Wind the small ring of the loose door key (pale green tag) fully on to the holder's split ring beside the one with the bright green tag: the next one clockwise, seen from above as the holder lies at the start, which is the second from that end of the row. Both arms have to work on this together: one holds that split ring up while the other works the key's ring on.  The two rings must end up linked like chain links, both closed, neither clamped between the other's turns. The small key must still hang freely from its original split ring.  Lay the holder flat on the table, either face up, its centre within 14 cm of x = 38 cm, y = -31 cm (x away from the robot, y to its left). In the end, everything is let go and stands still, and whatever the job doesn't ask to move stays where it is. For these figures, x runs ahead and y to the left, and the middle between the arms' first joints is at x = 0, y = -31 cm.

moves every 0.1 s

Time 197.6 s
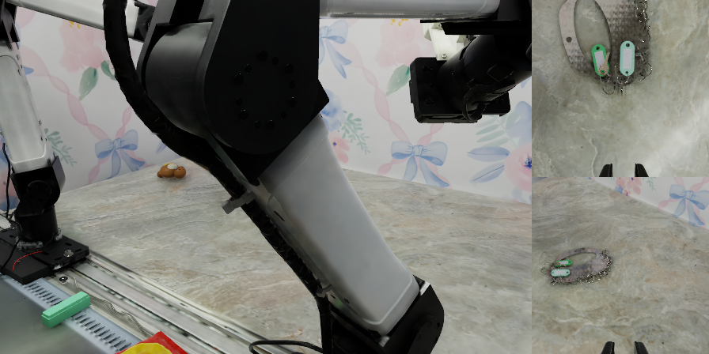C518 R547524390493547588600501508011 L478553443543590507515500401012

L501498499
hold
hold
hold
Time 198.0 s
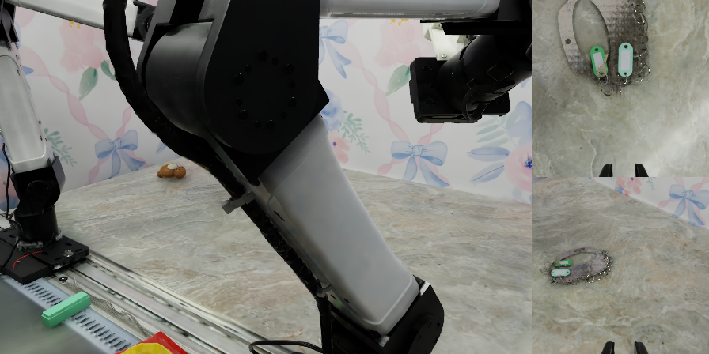C518 R547524390493547588600501508011 L478553442544590506514500401012

hold
hold
hold
hold
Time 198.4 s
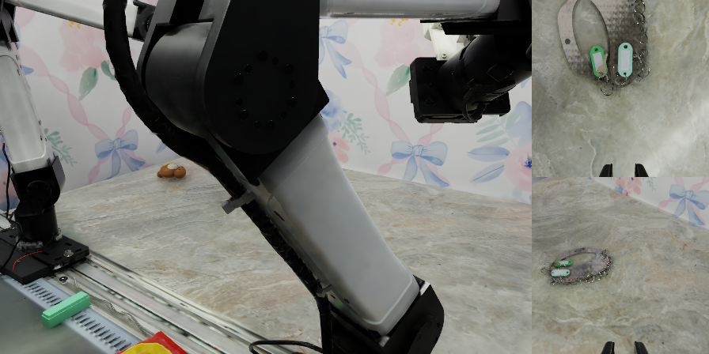C518 R547524390493547588600501508011 L478553442544590506514500401012

hold
hold
hold
hold
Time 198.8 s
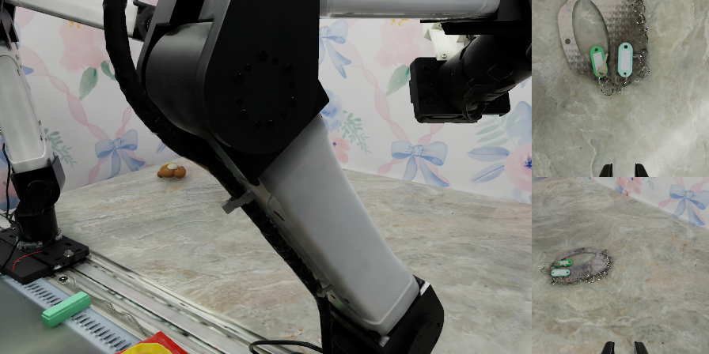C518 R547524390493547588600501508011 L478553442544590506514500401012

hold
hold
hold
hold
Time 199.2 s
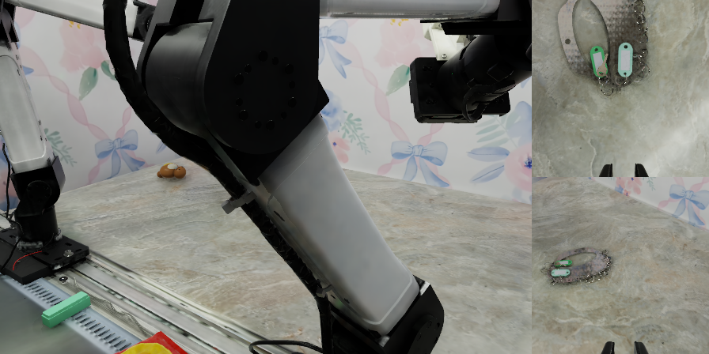C518 R547524390493547588600501508011 L478553442544590506514500401012

done
